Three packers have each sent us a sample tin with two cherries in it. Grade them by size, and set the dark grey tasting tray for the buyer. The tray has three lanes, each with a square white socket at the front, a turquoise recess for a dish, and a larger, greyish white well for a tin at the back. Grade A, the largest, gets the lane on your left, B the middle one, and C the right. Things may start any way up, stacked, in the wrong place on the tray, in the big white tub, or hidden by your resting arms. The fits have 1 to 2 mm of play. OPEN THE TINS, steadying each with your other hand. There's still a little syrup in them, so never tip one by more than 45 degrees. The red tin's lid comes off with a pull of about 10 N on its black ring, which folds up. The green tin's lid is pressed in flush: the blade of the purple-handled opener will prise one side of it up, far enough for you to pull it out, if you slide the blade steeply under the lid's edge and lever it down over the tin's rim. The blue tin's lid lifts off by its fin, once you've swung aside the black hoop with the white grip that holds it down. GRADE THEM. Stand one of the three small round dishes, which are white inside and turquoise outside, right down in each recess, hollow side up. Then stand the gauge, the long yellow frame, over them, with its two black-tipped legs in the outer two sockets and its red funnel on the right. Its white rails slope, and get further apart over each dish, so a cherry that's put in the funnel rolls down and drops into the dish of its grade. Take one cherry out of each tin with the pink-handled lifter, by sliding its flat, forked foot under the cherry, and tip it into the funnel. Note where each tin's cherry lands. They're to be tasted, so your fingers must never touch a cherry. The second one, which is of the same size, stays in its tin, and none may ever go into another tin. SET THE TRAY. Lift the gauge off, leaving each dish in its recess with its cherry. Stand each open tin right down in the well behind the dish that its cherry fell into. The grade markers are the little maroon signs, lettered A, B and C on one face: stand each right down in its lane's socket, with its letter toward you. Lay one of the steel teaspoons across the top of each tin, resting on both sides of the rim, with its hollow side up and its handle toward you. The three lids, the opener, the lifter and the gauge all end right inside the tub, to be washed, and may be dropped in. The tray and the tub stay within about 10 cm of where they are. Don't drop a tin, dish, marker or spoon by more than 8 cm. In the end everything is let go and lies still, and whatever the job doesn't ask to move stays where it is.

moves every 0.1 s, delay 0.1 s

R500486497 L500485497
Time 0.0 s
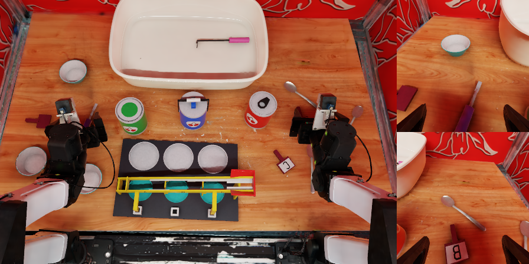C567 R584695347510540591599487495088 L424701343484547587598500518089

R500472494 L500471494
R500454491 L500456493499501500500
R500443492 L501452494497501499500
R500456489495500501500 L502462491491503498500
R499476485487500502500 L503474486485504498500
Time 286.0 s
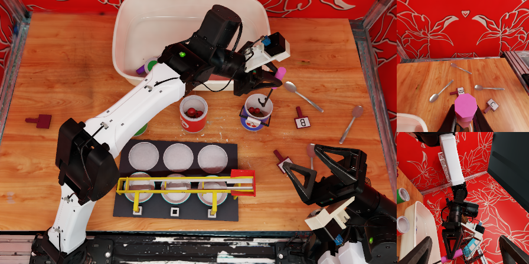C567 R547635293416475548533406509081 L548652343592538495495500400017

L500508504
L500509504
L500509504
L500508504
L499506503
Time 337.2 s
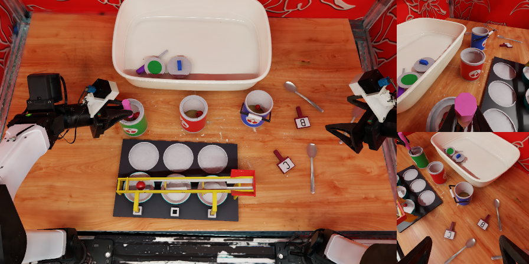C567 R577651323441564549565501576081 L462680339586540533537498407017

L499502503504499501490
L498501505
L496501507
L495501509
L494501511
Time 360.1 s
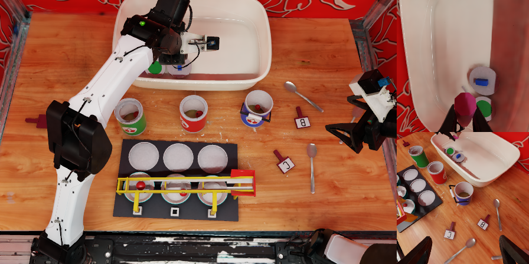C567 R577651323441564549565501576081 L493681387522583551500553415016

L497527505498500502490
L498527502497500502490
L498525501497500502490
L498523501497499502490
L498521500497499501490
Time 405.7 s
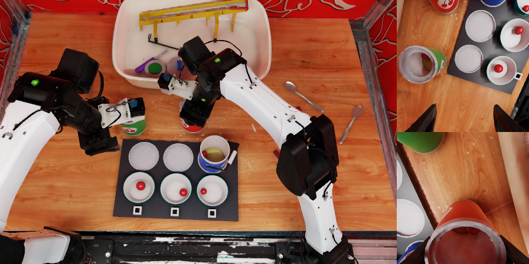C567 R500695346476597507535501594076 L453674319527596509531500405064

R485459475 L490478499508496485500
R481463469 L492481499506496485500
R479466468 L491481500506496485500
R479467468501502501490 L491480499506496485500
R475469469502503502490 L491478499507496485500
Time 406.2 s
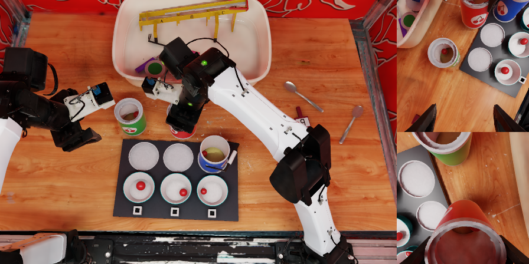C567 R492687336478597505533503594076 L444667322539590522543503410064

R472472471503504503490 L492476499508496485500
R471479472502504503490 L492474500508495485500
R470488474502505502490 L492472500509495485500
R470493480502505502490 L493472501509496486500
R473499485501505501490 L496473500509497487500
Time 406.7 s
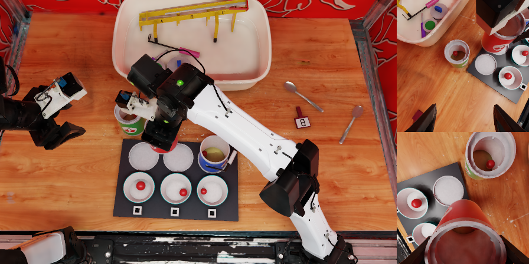C567 R479680324476597507534502594076 L435662324548582532554502416064

R478499490501504501490 L499475500508498488500
R484499494502504501490 L500477500508499489500
R488498497502503501490 L500478500507499490500
R489497498502503502490 L500479500507499491500
R489497500503502502490 L502481499506499492500
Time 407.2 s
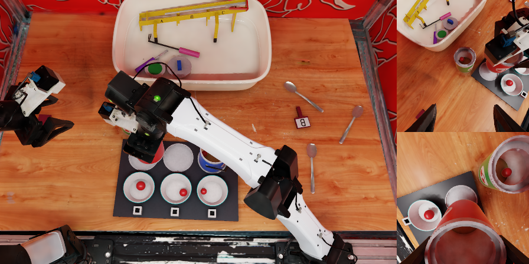C567 R471684319477597506536503593076 L431657325553575540559501420064

R490497500503502502490 L502483500505499492500
R490496501503501503490 L502484500505500493500
R489495501503501503490 L502484500505500493500
R489495501503501503490 L502485500505500493500
R490494502503501504490 L503488500504500494500
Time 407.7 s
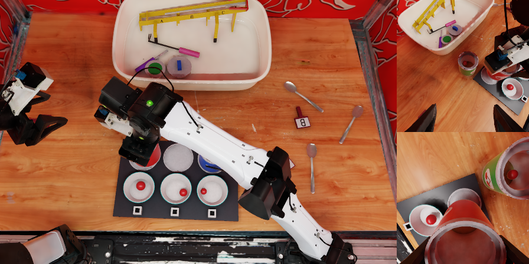C567 R468686318478597506537503593076 L429653325556569545563501422064

R494493501503501503490 L505490500503501495500
R495492502503500503490 L506491500502501496500
R496492503503500503490 L506491500502501496500
R496492503503500503490 L506491500502501496500
R496491503503500503490 L506492499502501496500
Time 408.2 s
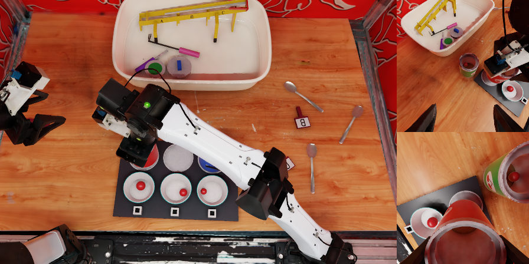C567 R467687317478597506538503593076 L428653325557568547563501422064

R496492503503500503490 L505493499502501497500
R497492502502500503490 L504496499
R498493501 L502497499
R500494500 L501498500
R501493500
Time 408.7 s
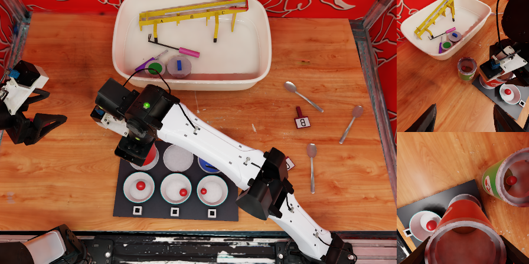C567 R466687318477597508538502593076 L430651325559565547562499422064

R501491500
R500490500
R500490500
R500492500
R500494500
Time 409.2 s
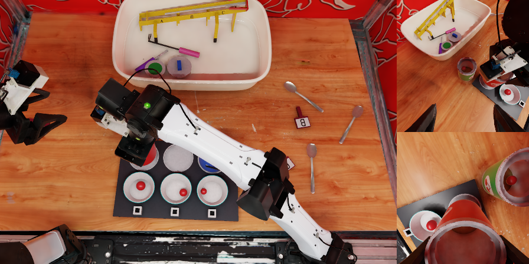C567 R466687318476597508538502593076 L430651325560565547562499422064

R500497500
hold
hold
hold
hold
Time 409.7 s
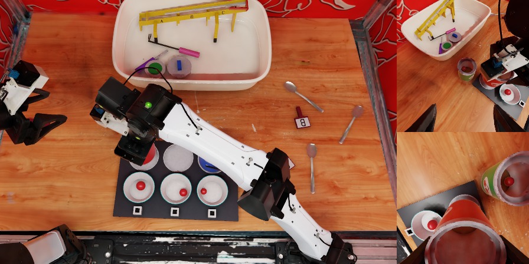C567 R466685318475596509538501593076 L430651325559565547562500422064

hold
R501502500
hold
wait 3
R501508501
R501514501501500499490
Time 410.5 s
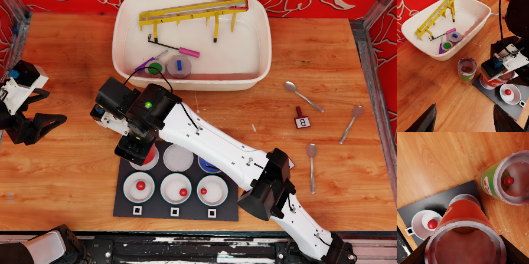C567 R466685318475597508538502593076 L430651325559565547562500422064

R500520502
R498521503
R495514504
R495511504502500503490
R494507504502500503490
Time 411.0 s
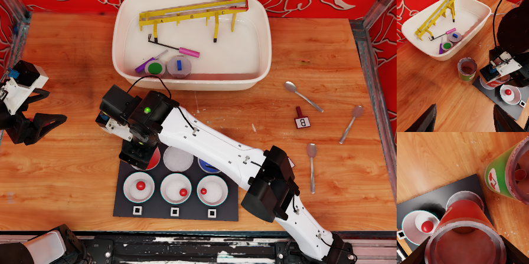C567 R467692317478597507538502592076 L430651325559565547562500422064

R495508503502500502490
R496508503
R497507502
R498505501
R498503501
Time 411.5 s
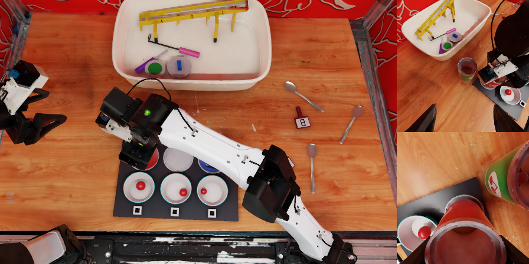C567 R466695318477597508538501593076 L430651325559565547562500422064

R499503501
R499503500
hold
R499501500
R499501500
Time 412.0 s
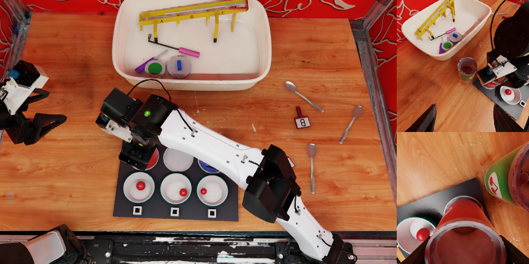C567 R466696318477597509538501592076 L430651325559565547562500422064

R500502500
R500503499
R500506499
R500509500
R499509500
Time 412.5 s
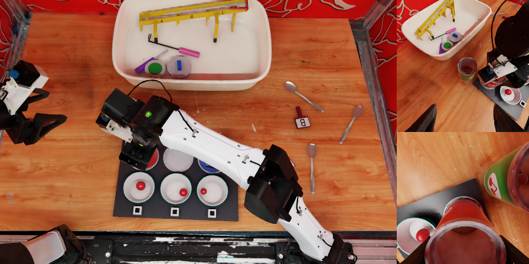C567 R466695318476597509538500592076 L430651325559565547562500422064

R499509500
R499509500
R499509500
R499509500
R499509500
R499509500
R499508500
R499508500
R499508500
R499508500
R499508500
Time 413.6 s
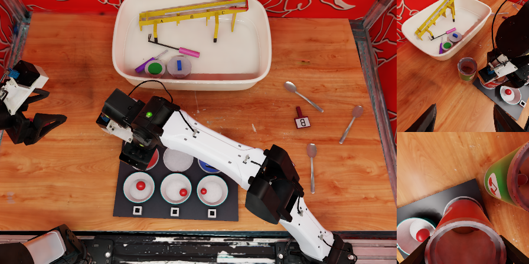C567 R466695318476596510538500592076 L430651325559565547562500422064

R499508500
R500507500
R500507500
R499507500
R500507500
R500507500
R500507500
R500507500
R500507500
R500507500
R500499499
R501492499
R501492499
R501492499
R502490498
R502491497499500501490
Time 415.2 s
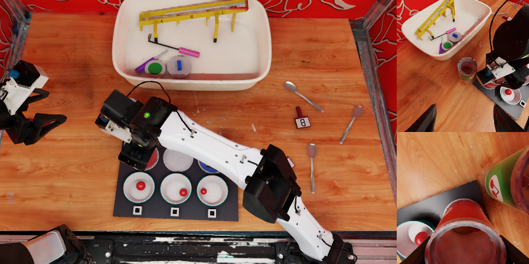C567 R465697319476597510538500593076 L430651325559565547562500422064

R502491498
R502491498
R502491498
R502491498
R502491498
R502492498
R502494498
R502496498
R502497498
R502497498
R502498498
R502499498
R502502498
R501505498
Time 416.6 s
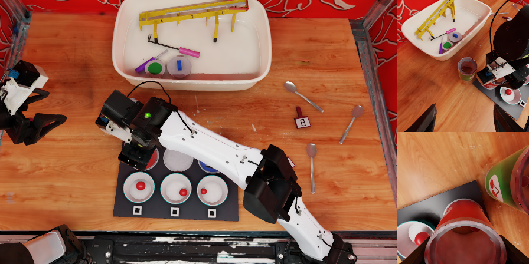C567 R465697319476597510538500592076 L430651325559565547562500422064

R501505498
R501504499
R501504499
R501504499
R501504499
R501505499
R501504499
R501504499
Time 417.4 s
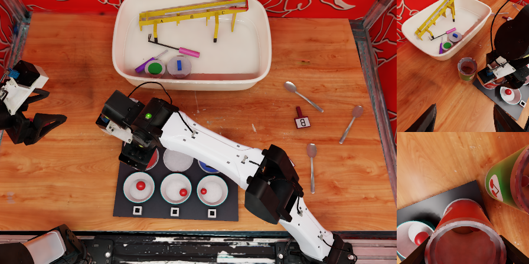C567 R466697319475596510538500592076 L430651325559565547562500422064

R501504499
R501504499
R501504499
R501504499
R501504499
R501504499499500499514
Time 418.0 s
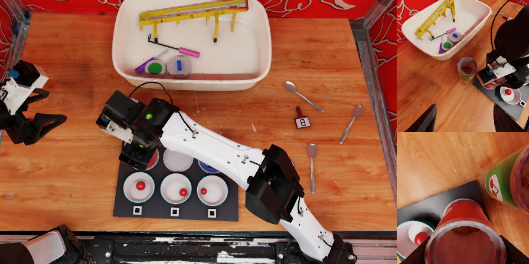C567 R466697319475596510538500592076 L430651325559565547562500422064

R501504499499500499512
R501504499499500499512
R502501499
hold
hold
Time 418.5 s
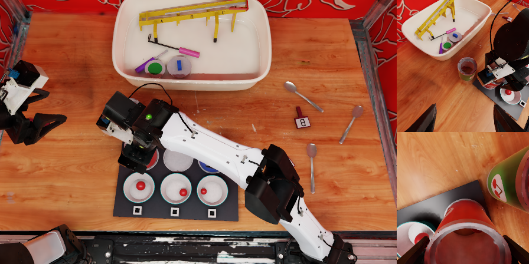C567 R465698318474596509538501593087 L430651325559565547562500422064

R505487499
R508474497
R511457498501502500500
R513445500502503501500
R512445508504509504500
R511448516506514506500
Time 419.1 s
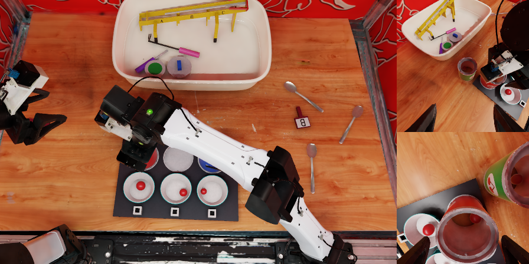C567 R466690318474596509539502592087 L430651325559565547562500422064

R507460525507518508500
R503463535509521510500
R497470541510522513500
R491476541511521514500
R490482533510517512500
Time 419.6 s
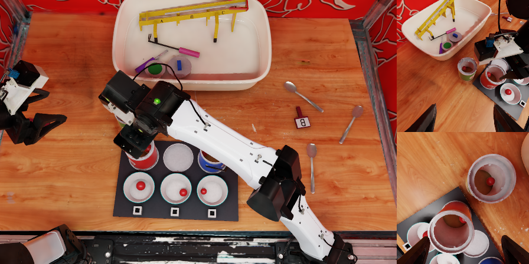C567 R466683326471594519557501582087 L430651325559565547562500422064

R491490527509513509500
R492496522507510507500
R493498520506508506500
R494499518505506505500
R496501518505505504500
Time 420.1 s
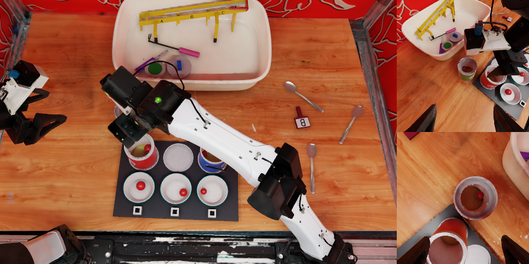C567 R463682332466589528566502575087 L430651325559565547562500422064

R497504517504505503500
R498505516504505502500
R497504516504505502500
R498503514504505502500
R499501513504504501500
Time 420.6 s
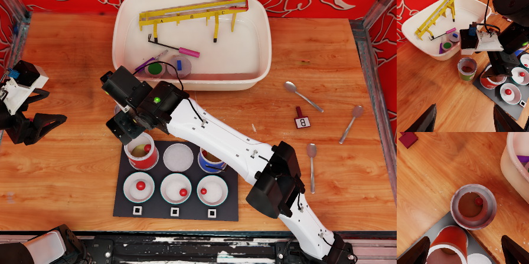C567 R461685335464588531569503573087 L430651325559565547562500422064

R501499512504503501500
R501497511504503501500
R501496510504503501500
R502496509503503501500
R502496509503502500500
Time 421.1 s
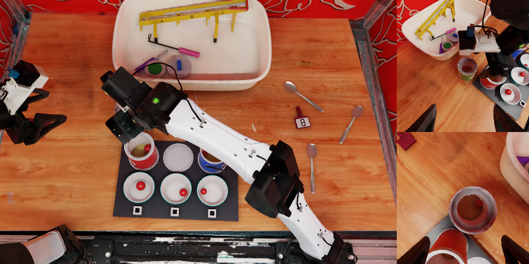C567 R461685336464588532570502572087 L430651325559565547562500422064

R502497507503502500500
R501497506
R500498503
hold
hold
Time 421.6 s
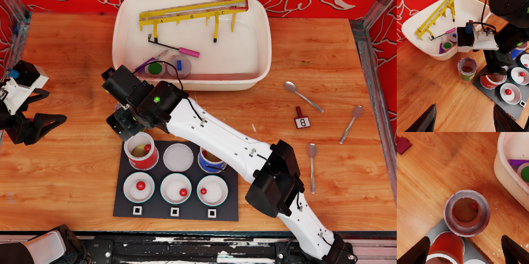C567 R461685338465587535571501570087 L430651325559565547562500422065

hold
hold
hold
R498505504
R496511509
R496511509
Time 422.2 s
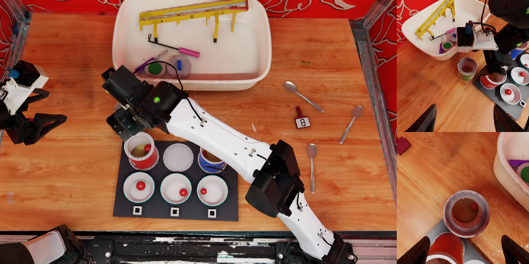C567 R461685339465587535571500570087 L430651325559565547562500422065

R496508507
R496500504
R495493502501498502500
R492500505501498502500
R490508507
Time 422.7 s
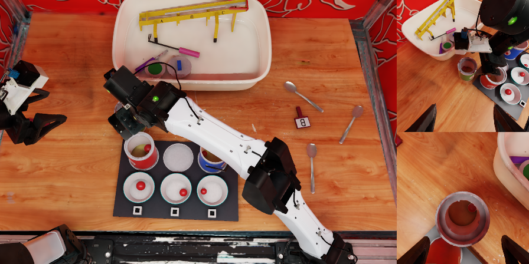C567 R461689340466587535572500569087 L430651325559565547562500422065

R492513505
R494517504
R494514504
R493510505
R493507505
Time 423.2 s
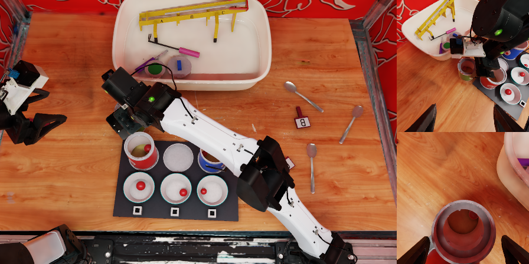C567 R459694343466587535572500570087 L430651325559565547562500422065

R495505503
R495505502
R495506502
R494508503
R495508503
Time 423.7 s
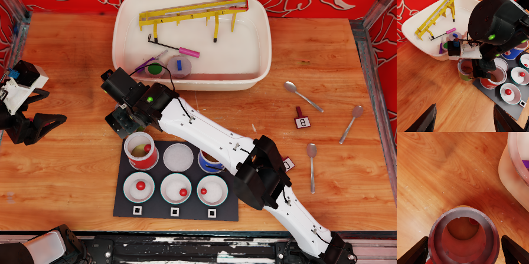C567 R458696344465587536572500570087 L430651325559565547562500422065

R496506502
R497503501
R498500500
R498500500
hold
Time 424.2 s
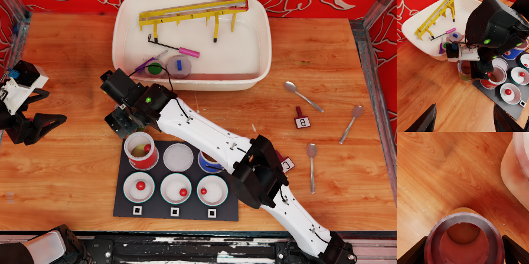C567 R457698345465587536572500570087 L430651325559565547562500422065

hold
hold
R499500500499500501460
R499500500500500501460
R499500500500500500460
R500501500500500500460
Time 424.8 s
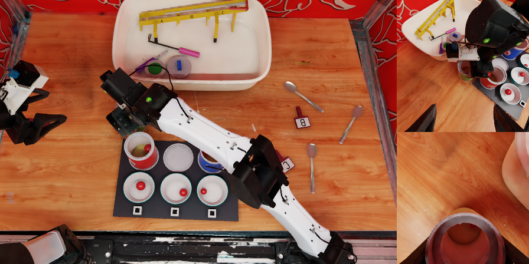C567 R457697345465587535571501570076 L430651325559565547562500422065

R500500500500500500460
R502488501
R505476502
R519466508
R535459514501498500490
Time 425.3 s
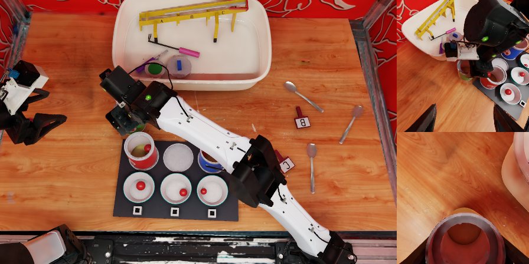C567 R456696345464587534571501571076 L430651325559565547562500422065

R551455513501495499490
R561442509502493501490
R541439502504493504490
R529440490505492506490
R524450480505490505490
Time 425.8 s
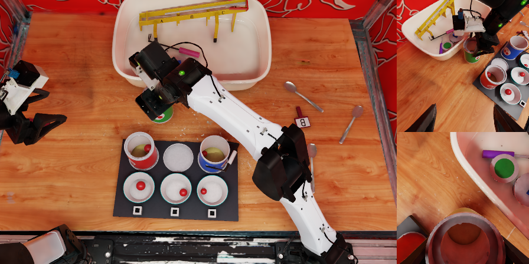C567 R476688353468589532570500571076 L430651325559565547562500422065

R525463471502489503490
R527466469503491503490
R525465467504493505490
R522466470505494506490
R514471467505496507490
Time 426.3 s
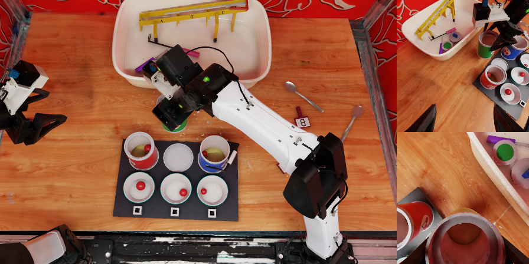C567 R486683342466590526563501577076 L430651325559565547562500422065

R508477464506497507490
R505482469505498506490
R498487468505499505490
R494488473505500506490
R495490475505501506490
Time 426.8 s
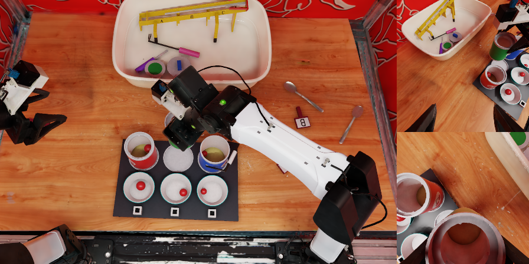C567 R491683328464590525559501581076 L430651325559565547562500422065

R498486483504502506490
R498486489505503506490
R497486492505503506490
R498488490505502505490
R497488490505502505490
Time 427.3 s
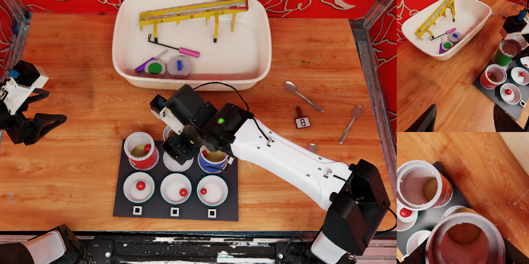C567 R491686322463590525559502580076 L430651325559565547562500422065

R498487492505502505490
R498486493505502505490
R498486494505502505490
R498486493504502505490
R499485494504501505490
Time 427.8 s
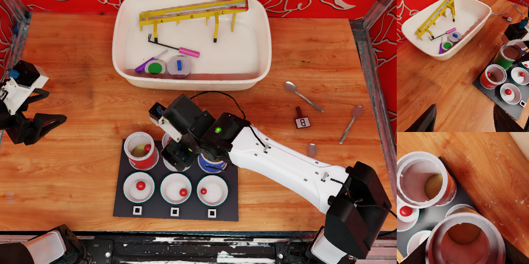C567 R490689319464590526560501580076 L430651325559565547562500422065

R499483496504501505490
R500481497504501505490
R499480498504501505490
R500480497504501505490
R500480497504501505490
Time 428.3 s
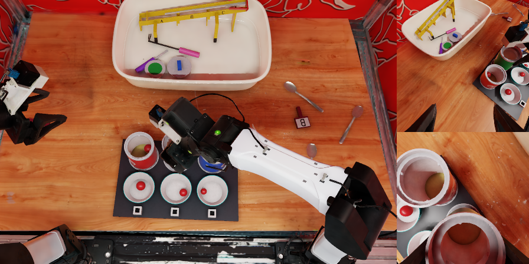C567 R490690318463589526560501580076 L430651325559565547562500422065

R499482498504501504490
R498489500503501503490
R499497501
R501503501
R501503500
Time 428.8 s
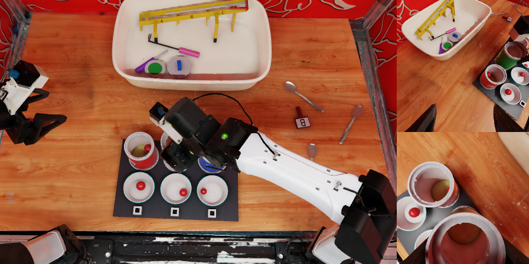C567 R489684318459586530560501580076 L430651325559565547562500422065

R501503500
hold
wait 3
R500507500
R500514501
R500519501
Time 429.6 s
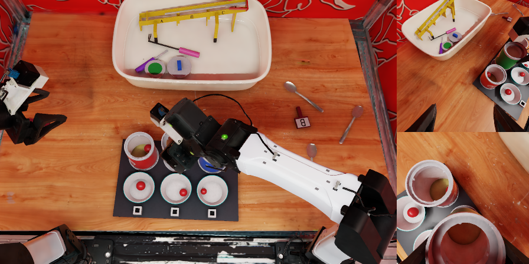C567 R490685318460587530560501580076 L430651325559565547562500422065

R499519502
R498513503
R497513503
R497514503
R498517502
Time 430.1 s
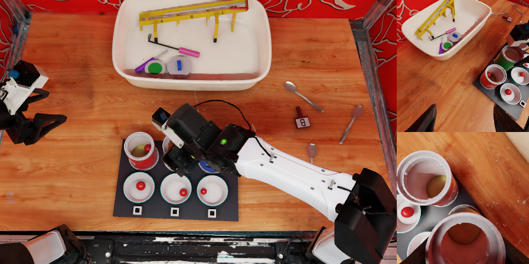C567 R490690317459586530560501580076 L430651325559565547562500422065

R498516502
R498513502
R498511502
R499509501
R500509501
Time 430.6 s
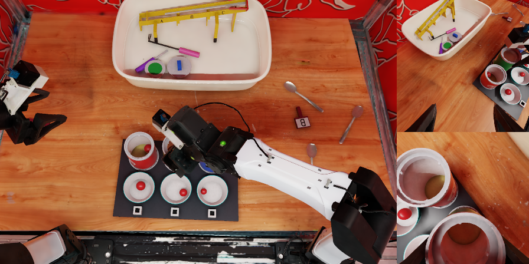C567 R490692318459586531560501580076 L430651325559565547562500422065

R500510501
R500510500
R501510500
R501508500
R500505501
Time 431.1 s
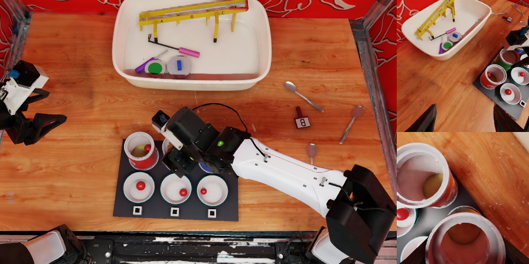C567 R490694318460587530560501580076 L430651325559565547562500422065

R499503501
R500506501
R500508500
R501507500
R500504501
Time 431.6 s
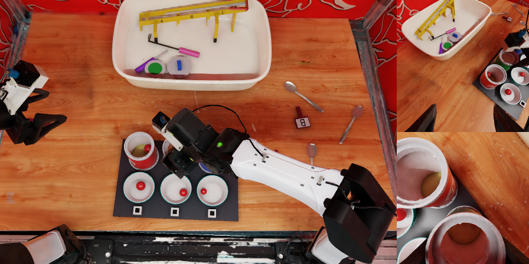C567 R490696318460587530560501580076 L430651325559565547562500422065

R500503500
R501503500
R501503500
R501503500
R501503500
R501503500
R500503500
R500503499
R500503499
R500503499
R501503500
R501503500500500500514 L500500500500500500524
R500503500500500500512 L500500500500500500524
R500503499500499499511 L500500500500500500513
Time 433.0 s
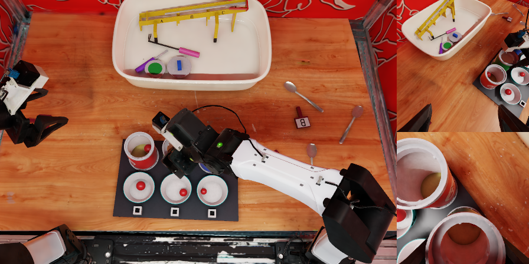C567 R489697318459586530561501580081 L430651325559565547562500422081

R501499499
R503498498
R503498498
R507490495 L495513494497496502500
R510482492 L489526488494492503500
R513477491 L486533485493489504500
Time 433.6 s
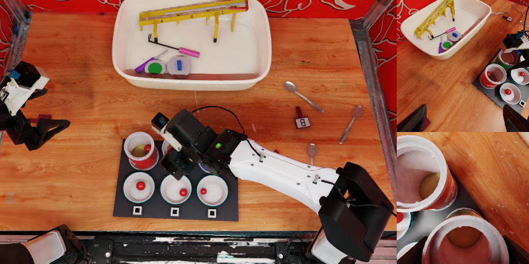C567 R489698318459586530560500580086 L429653324559566547563499422088

R514471489 L484532482494488506500
R514466490 L485531480495488507500
R513463490 L486533477494488508500
R508468494501501503500 L488524483496491506500
R503463497502501503500 L487525484495490506500
